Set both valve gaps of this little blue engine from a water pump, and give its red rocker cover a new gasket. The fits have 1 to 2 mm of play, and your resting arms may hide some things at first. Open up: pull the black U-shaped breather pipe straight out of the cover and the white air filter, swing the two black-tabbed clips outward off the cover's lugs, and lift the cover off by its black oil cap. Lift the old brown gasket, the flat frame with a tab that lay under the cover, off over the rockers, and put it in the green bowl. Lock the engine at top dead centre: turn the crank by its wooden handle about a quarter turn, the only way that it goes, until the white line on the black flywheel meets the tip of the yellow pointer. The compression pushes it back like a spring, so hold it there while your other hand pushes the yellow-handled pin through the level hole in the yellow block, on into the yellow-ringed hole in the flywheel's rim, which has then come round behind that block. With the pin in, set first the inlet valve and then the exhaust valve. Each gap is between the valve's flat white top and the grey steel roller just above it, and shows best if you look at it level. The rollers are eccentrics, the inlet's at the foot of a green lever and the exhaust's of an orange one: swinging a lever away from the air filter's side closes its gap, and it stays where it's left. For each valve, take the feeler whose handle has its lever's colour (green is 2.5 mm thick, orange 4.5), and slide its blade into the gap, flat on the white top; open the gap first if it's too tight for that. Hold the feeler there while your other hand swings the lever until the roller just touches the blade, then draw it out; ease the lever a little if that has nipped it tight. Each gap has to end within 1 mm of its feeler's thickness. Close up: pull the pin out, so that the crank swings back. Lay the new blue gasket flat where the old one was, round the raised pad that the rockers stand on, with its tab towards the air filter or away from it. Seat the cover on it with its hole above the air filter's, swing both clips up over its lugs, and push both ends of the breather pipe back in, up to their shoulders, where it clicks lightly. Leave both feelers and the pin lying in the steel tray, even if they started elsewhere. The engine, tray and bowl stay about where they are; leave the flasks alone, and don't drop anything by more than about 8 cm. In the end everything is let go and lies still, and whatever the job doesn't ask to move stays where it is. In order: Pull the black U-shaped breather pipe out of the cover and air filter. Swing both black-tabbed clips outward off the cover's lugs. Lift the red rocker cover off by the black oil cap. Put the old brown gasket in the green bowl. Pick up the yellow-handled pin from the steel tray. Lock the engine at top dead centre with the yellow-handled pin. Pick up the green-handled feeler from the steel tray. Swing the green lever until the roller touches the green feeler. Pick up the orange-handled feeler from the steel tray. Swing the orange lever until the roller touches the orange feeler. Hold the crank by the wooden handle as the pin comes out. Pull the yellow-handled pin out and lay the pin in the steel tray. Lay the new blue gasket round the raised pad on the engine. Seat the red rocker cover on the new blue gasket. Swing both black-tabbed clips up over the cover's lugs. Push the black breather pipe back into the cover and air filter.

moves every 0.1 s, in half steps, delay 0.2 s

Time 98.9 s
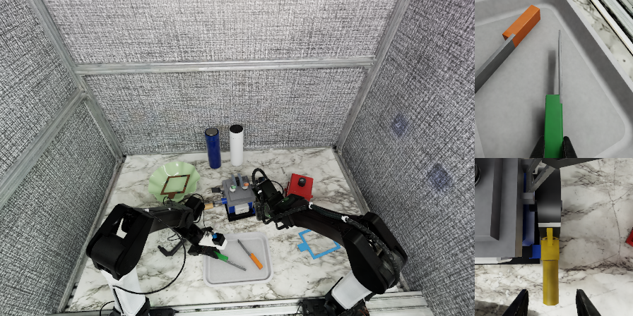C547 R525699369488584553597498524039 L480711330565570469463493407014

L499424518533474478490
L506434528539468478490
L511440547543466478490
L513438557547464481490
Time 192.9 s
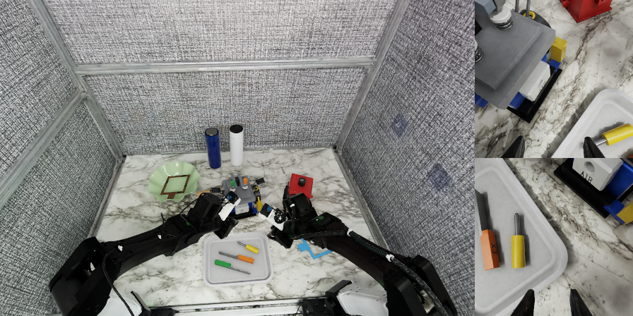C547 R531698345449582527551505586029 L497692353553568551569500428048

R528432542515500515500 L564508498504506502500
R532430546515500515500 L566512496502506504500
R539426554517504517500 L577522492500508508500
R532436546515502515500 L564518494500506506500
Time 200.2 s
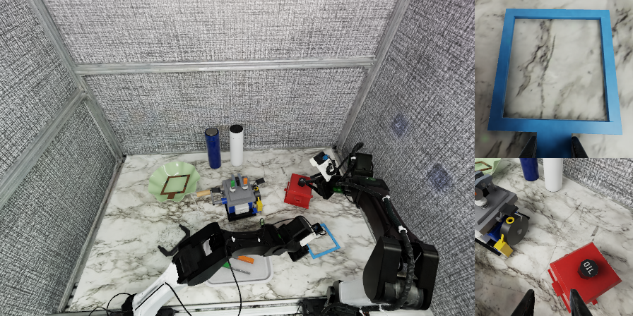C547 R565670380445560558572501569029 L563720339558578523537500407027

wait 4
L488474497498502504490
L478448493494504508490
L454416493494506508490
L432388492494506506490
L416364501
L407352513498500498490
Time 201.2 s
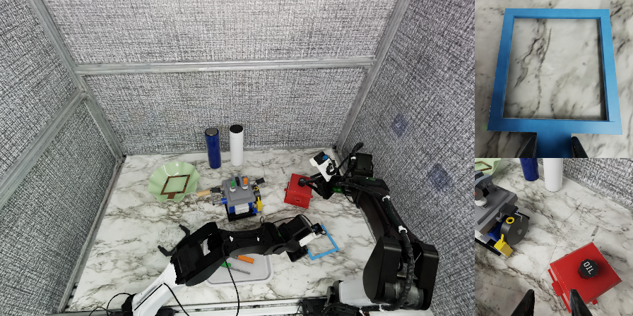C547 R565670380445560558572501569029 L558715336555581519535499406027

L404358529502484498490
L404372535504472500490
L415392523502458502490
L427406516500450504490
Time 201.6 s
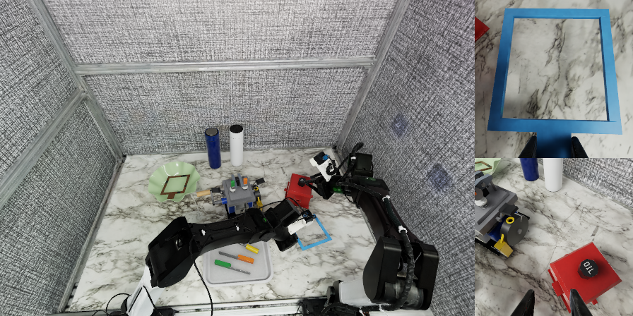C547 R565670380444560558572501569029 L546694340555581521538498408027

L429416512500442504490
L431414512500440504490
L431402514500438500490
L433392512502438496490
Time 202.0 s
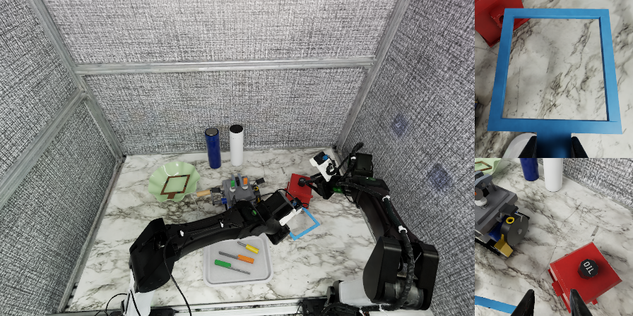C547 R565670380444560558572501569029 L536686341544584532559499419027

L431394514502438496490
L429402514502438498490
L425408522502438498490
L420412528502436498490
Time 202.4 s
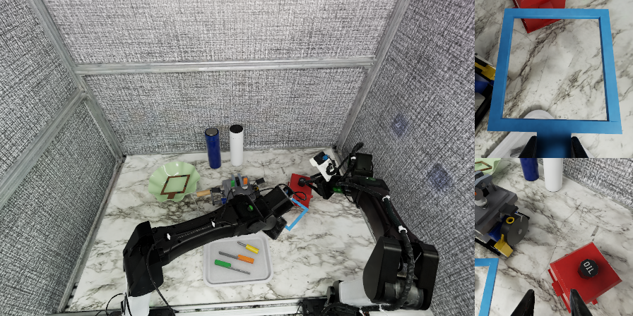C547 R565670380444560558572501569029 L529674343534584541578499437027

L418420535502436496490
L420426540502438496490
L417448553502436498490
L418468564500436500490
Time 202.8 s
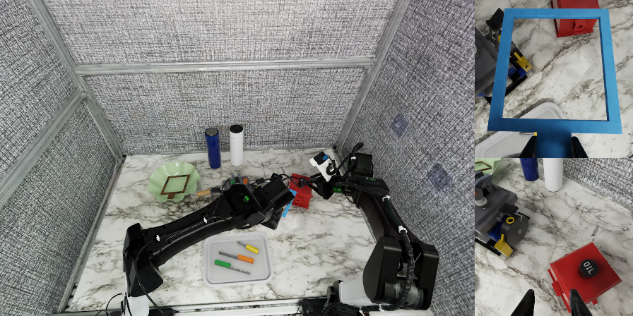C547 R565670380444560558572501569029 L522662346526583549591496459027

L422492570500436502490
L426506570498436502490
L428512570498438502490
L430510570500438500490
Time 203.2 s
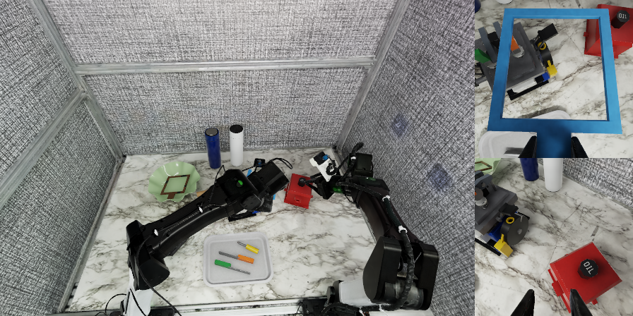C547 R565670380445560558572501569029 L514659355512584553599494487027

L434508566502442500490
L441506559502448500490
L449502547502456502490
L462500540506468500490
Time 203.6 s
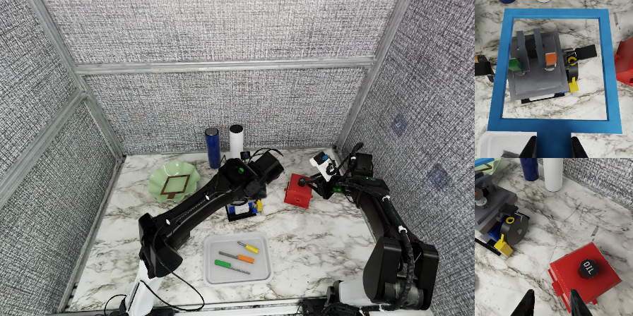C547 R565670380445560558572501569029 L507662366500585552599492513027

L470498534508476500490
L476496531510482499490
L482496531510484499490
L484496529510486501490
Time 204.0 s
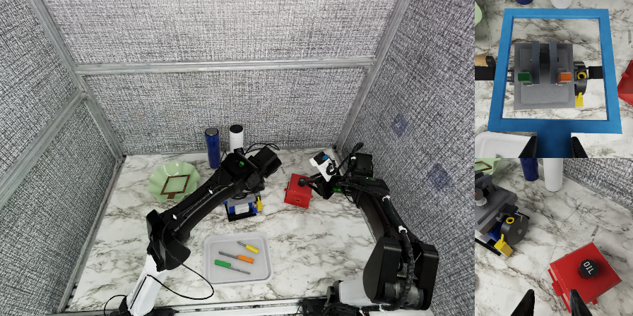C547 R565670380445560558572501569029 L505663370497585552597489523027

L483502519506490504490
L481504511504492506490
L480502505504494508490
L478502503502494508490
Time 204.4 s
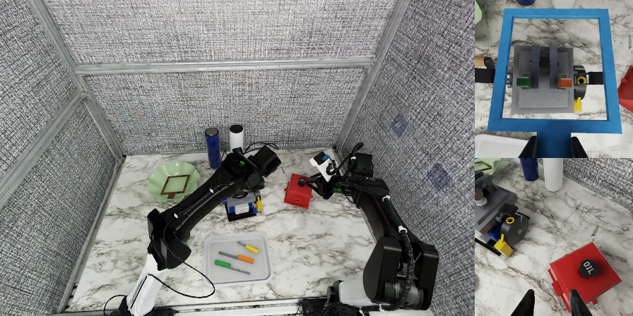C547 R565670380445560558572501569029 L505664371496585553596489525027

L480498503504494508490
L480492505506494506490
L482492505506494506490
L482492505506494506490
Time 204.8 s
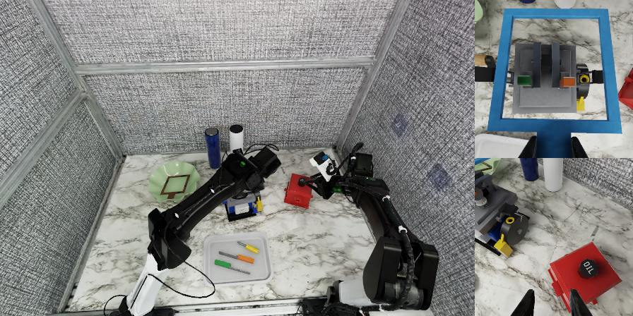C547 R565670380445560558572501569029 L505666371495585552596490525027

L482488507506494504490
L482488507506494504490
L484488505506494504490
L486490503504496504490
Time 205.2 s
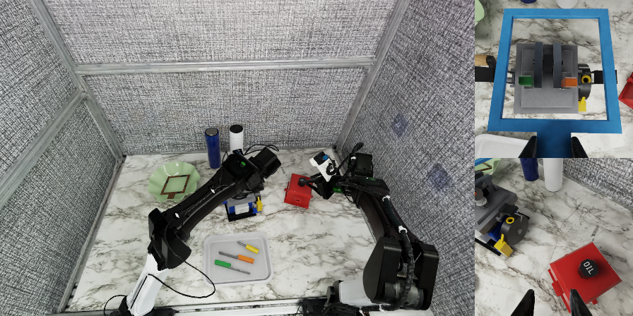C547 R565670380445560558572501569029 L505666371494585552596491526027

L488492501
L492492500
L496492500
L498494500
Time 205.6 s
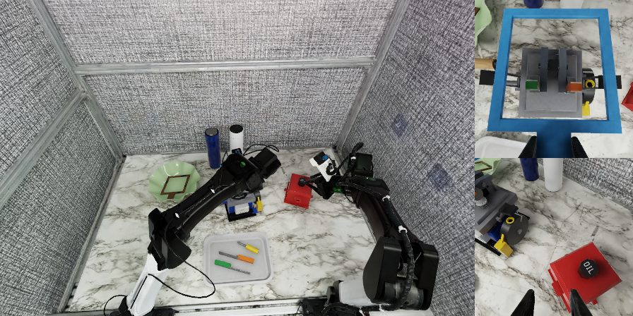C547 R565670380445560558572501569029 L503666372491584553596493527027

L500492502
L500492502
L500494502
hold
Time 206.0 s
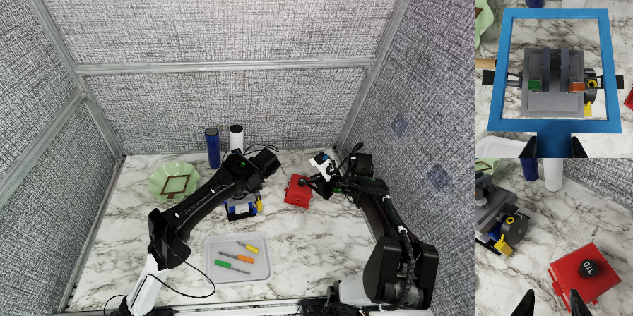C547 R565670380445560558572501569029 L503665372491584554596493528027

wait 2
L514512499500504492490
L524524501503508486490
L526542497503508488490
L532546496503510486490
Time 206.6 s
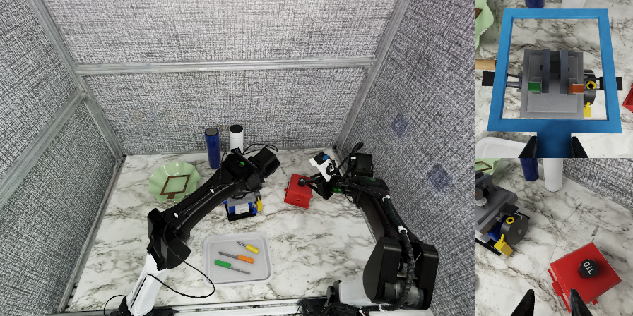C547 R565670380445560558572501569029 L502667371491584553596493528027

L532550498503508488490
L530556498503508490490
L524552497500508492490
L520548495500506492490
